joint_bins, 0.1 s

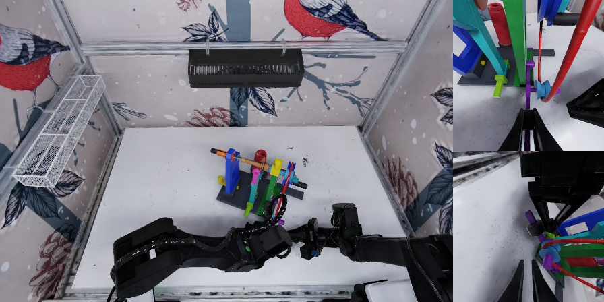R joints 8 79 13 17 -56 -95, 210 -132 59, 24 88 -42, 70 15 70, 13. L joints -70 100 53 -3 -37 -35, 232 -49 87, 74 -27 -61, -36 -93 -2, 14. Camera -126 71 876, 65 0 -76, -1 -100 0

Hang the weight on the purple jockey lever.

128 128 128 128 128 128 36 128 128 127 131 127 128 19
